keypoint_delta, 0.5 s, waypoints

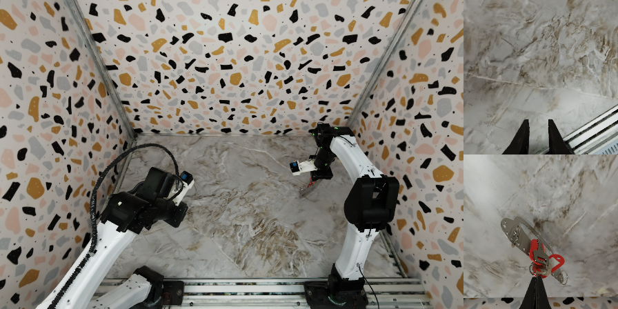R 345 741 501, 0 100 -2, 1 2 100, 1. L -150 647 319, 25 87 43, 86 0 -50, 20. Camera 875, 1 76 64, 100 -2 0

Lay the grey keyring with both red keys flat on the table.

R501510502491499505505499493 L500500500504500497496500502
